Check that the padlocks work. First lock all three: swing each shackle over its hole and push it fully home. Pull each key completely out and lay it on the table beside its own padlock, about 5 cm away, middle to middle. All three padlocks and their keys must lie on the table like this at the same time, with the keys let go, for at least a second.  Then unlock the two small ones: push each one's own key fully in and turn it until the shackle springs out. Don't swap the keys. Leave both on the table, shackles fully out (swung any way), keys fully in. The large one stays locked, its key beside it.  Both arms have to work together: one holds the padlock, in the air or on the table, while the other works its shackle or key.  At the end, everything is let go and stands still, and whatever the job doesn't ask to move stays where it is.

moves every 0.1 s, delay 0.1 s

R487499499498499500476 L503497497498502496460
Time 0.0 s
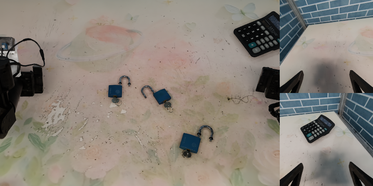C556 R593660374520548585598499478092 L420656377484542589598516510093

R473497498495499501476 L506494494495504492460
R461494498494498501487 L510489492493506489460
R460489498494500501500 L511486492492506486477
R464490498494503501500 L511488492491506485486
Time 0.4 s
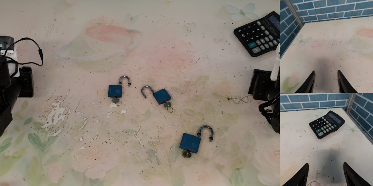C556 R580660374513553584599498486069 L422653375492547588599509504034

R466494495492504501500 L512493490489507484500
R467496493491505501500 L513495488488507484500
R467495493491505501500 L514494488488508484500
R467494493491505500500 L515491488488508483500
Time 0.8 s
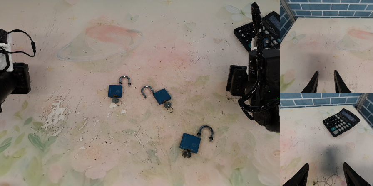C556 R567659374510559580599498489069 L424650373502555584600497499031

R467495493491505500500 L515490488488508483500
R468497492491505500500 L516490487489508483500
R468501492490505499500 L517490486489508483500
R468504491489504499500 L517489486489508483500
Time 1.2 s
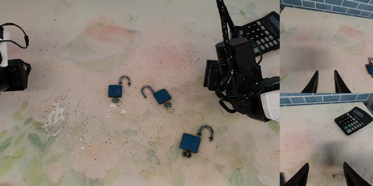C556 R552655374507564576600500491069 L427648370516562577598482494031

R468504491489504498500 L516486487490508483500
R468503491489504498500 L516485487490508483500
R467503492490504498500 L517485486490508483500
R467503492490504498500 L518485486490509483500
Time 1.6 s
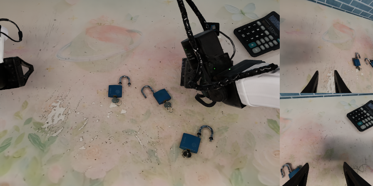C556 R537655373504571570600500494069 L430645367530566568594467490031

R468503491490504498500 L518485486490509483500
R468503491490503497500 L518486485490509482500
R468503491490503497500 L518489485489508482500
R468504491490502497500 L519490484488509482500
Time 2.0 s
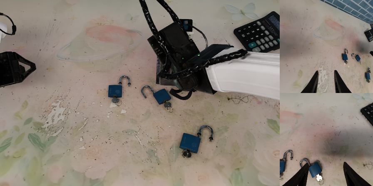C556 R522655373502577563600501496069 L433641365544566560587453487031

R467505491490502497500 L519488485488509482500
R467506490489502497500 L518487485489509482500
R466507489489501497500 L518486484489509482500
R465508488488501497500 L519487483489509482500
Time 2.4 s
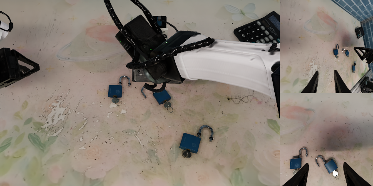C556 R508654373500582558600502497069 L437638362557565550579440488031

R466509487488500497500 L519486483489509481500
R465512487488500497500 L520486484490509481500
R467515486488500497500 L519485484490509481500
R468516487488500496500 L519485484490509481500
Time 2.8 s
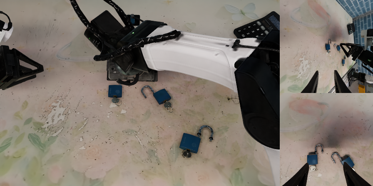C556 R493655373498586551600503499069 L440636359569560539569428490031

R482514487490500496500 L515487487492507485500
R489518488491500496500 L516486486492507484500
R494520488491501496500 L517485486491508482500
R491521492492500496500 L518484487491508482500
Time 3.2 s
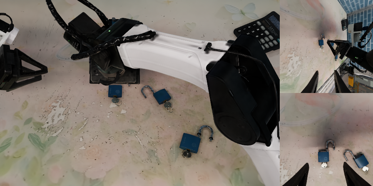C556 R483659372497590544600503501069 L444635357578555530559420492031

R494517492494500496500 L520486487490508481500
R500512491495500496500 L520486486491507482500
R504506492497501497500 L519486487491507482500
R504503494498501497500 L518486489492506484500
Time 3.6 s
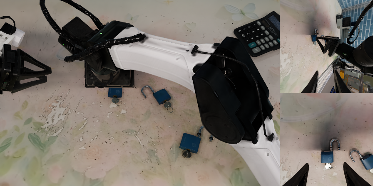C556 R480663371497592540600503501069 L447634355586547522549413496031

R504503495498501497500 L515486491494505486500
R504503495498501497500 L514488492494504487500
R504503496 L514489493494504487500
R503504496 L515490494493505486500
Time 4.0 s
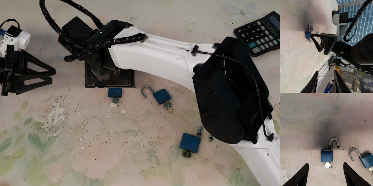C556 R481663371498592539600502501069 L450634354590540515541409499031

R502504498 L513490494494504487500
R502503499 L510489495496503489500
L507488495497502492500
L506489495497501493500
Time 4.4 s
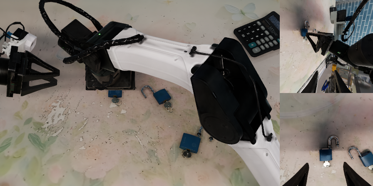C556 R481664370499593538600500500069 L452634353592536512536407500031

L506490496497501493500
L506490496497501493500
L505492497497501494500
L503494498497500496500
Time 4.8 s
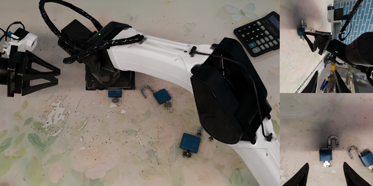C556 R481664370499593538600500500069 L453633353594533511533406501031

L501497498
hold
hold
hold
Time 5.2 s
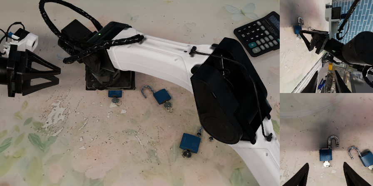C556 R481664370499593538600500500069 L454632352595530510530405503031

hold
R501507503
R501515504501498500500
R502522504
R501523504500497500500
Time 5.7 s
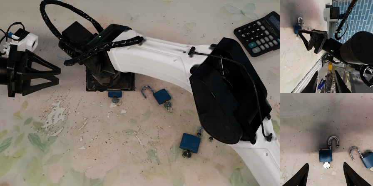C556 R482667369500593538600500501069 L454632352595530510530405503031

R498518505501497501500
R497515505501497501500
R498516504
R499516504
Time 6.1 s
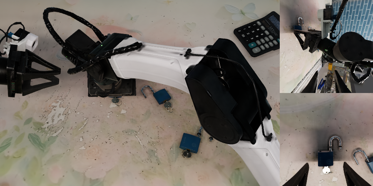C556 R481671370498592539600500503069 L454632352595530510530405503031

R500515503
R500515503
R500515503
R500514503
